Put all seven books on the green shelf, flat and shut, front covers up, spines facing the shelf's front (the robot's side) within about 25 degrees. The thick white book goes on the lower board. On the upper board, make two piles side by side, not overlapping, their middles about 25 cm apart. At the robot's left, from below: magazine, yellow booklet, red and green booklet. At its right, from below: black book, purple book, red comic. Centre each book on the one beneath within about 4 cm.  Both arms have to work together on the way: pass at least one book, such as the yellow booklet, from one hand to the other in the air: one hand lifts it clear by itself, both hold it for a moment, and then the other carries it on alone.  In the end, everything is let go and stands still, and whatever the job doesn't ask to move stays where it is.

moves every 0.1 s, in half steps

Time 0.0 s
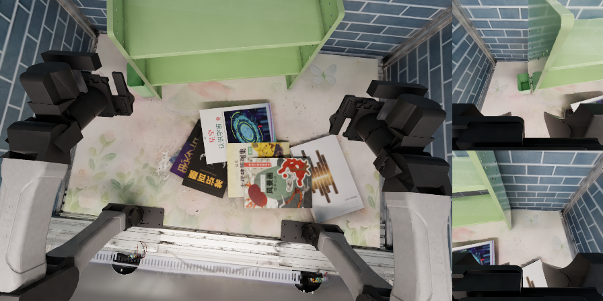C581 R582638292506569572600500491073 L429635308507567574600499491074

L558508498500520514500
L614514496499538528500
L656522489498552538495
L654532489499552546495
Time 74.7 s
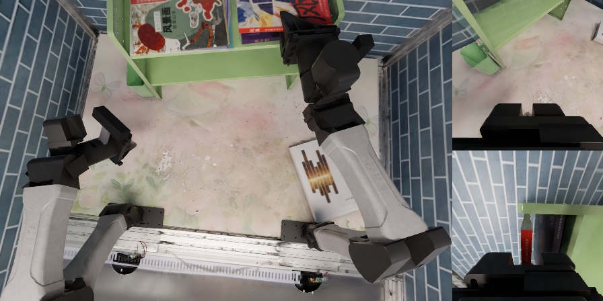C581 R531602341490508599502600492012 L431661279544578545573498432000

R499464506510500501490
R501472506508500499490
R501488506
R498502504
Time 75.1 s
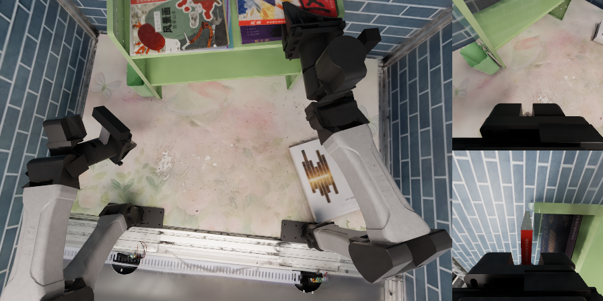C581 R530597341490503599502600497012 L431661279544578545573498432000

R498508504
R498508504
hold
hold
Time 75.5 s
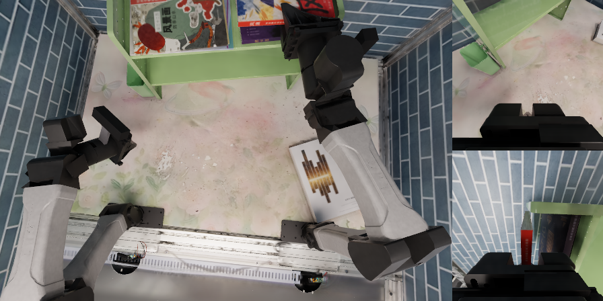C581 R530598342490504599502600496012 L431661279544578545573498432000

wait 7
R504504504488496501490
R511510509478492500490
R507520509476490503490
R509532511480490504490
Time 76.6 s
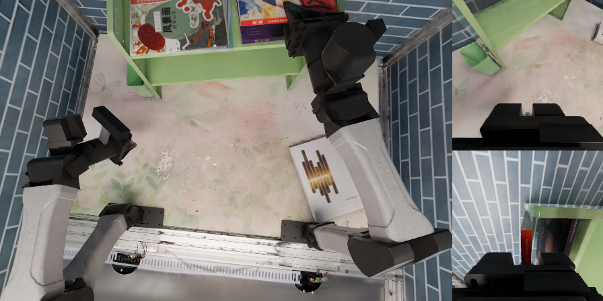C581 R532598342487513598504599487012 L431661279544578545573498432000

R503546508486492504490
R496554504488494503490
R494548501490496503490
R496544500490498503490
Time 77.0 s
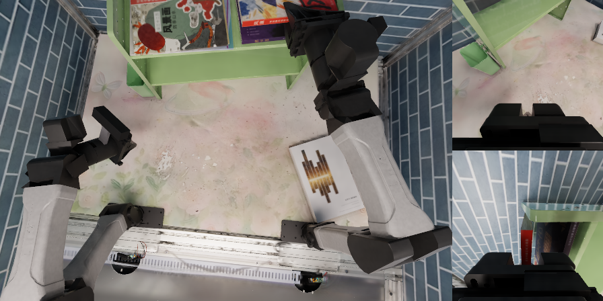C581 R532599343484514598503599486012 L431661279544578545573498432000

R498550500476500501509
R498552500464500498500
R498540502460500498514
R498512504466500502508
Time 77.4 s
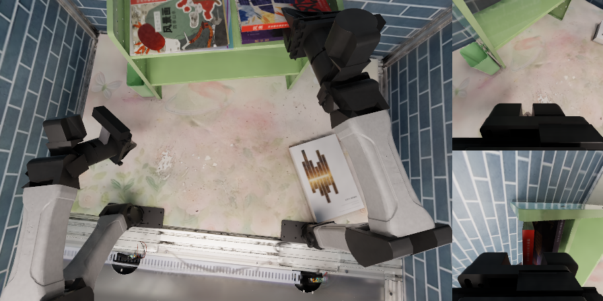C581 R532602342485530594504595470021 L431661279544578545573498432000

R498518502462500500512
R501534506458500499506
R501542508457500497516
R501542510457502497507
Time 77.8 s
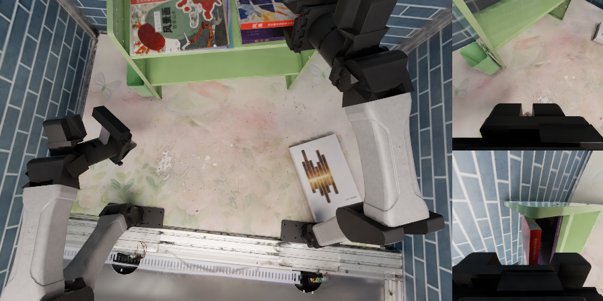C581 R531601341485549586506587451038 L431661279544578545573498432000

R503538494470502499507 L556482498490486479500
R504534481484502500500 L612464498482474460500
R506538463486500500500 L655452497474462445500
R506538449486500500500 L664452494465450437500
